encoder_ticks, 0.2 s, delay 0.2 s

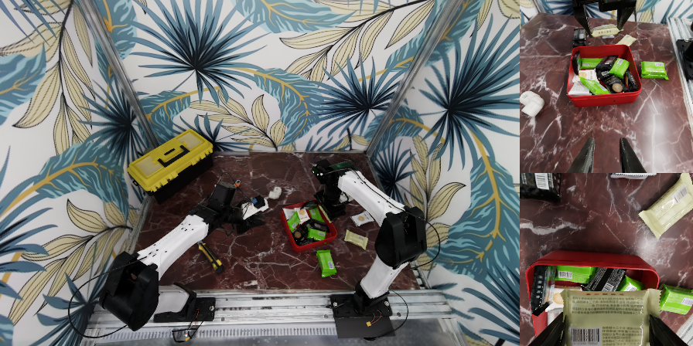R joints 18 101 86 -77 7 88, 303 -222 127, -2 -13 -99, -93 -35 7, 69. L joints -29 77 51 -21 41 35, 251 42 173, 12 -83 -55, -99 -16 2, 22. Camera -109 70 895, 62 -3 -78, -2 -100 2
2257,3196,3025,1171,2127,3053,69,1722,2925,2630,1814,2516,2448,22

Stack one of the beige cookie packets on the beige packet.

2193,3025,2826,1264,2197,2815,68,1722,2925,2630,1814,2516,2448,22
